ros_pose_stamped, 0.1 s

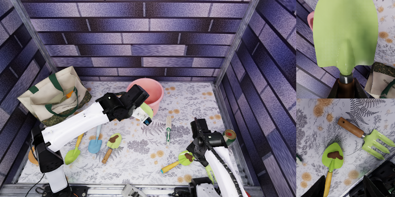R 145 -316 124, 18 -15 -97, -75 -67 -3, 60. L 340 -7 271, 75 -5 -66, -46 69 -56, 22. Camera -142 -85 881, 64 1 -77, 1 -100 0
right_pose: {position: {x: 0.1446, y: -0.3157, z: 0.1241}, orientation: {x: 0.906, y: -0.407, z: 0.114, w: 0.033}}
right_gripper: {position: 0.0597}
left_pose: {position: {x: 0.3404, y: -0.0066, z: 0.2710}, orientation: {x: -0.350, y: 0.842, z: -0.182, w: 0.367}}
left_gripper: {position: 0.0217}

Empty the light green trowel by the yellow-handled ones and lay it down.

right_pose: {position: {x: 0.1446, y: -0.3154, z: 0.1243}, orientation: {x: 0.906, y: -0.407, z: 0.114, w: 0.033}}
left_pose: {position: {x: 0.2962, y: -0.0062, z: 0.2417}, orientation: {x: -0.277, y: 0.911, z: -0.145, w: 0.267}}
left_gripper: {position: 0.0000}
